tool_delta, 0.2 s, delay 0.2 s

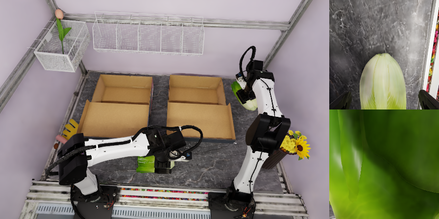R 452 746 571, 32 91 27, 88 -39 28, 64. L 25 801 259, 19 98 8, -6 9 -99, 91. Camera 908, 2 83 55, 100 -2 0

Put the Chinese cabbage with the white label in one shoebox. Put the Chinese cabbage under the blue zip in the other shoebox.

R553469466502517462494 L497499499500500500501
